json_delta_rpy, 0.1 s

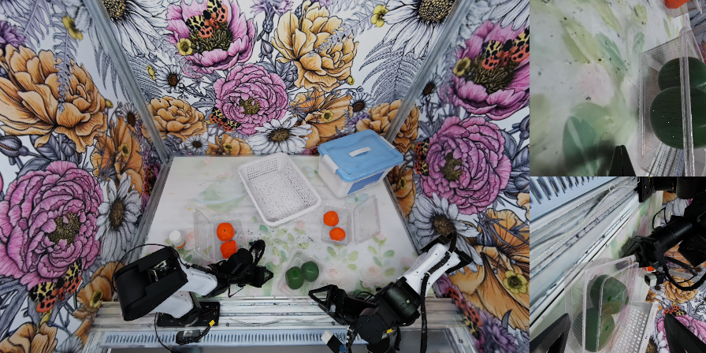R 21 -113 104, 33 80 -50, 19 46 87, 84. L 121 31 15, 16 -78 -60, -36 -61 70, 0. Camera -133 58 886, 64 -1 -77, -1 -100 1

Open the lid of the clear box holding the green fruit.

{"right": {"grip": 0.91}}
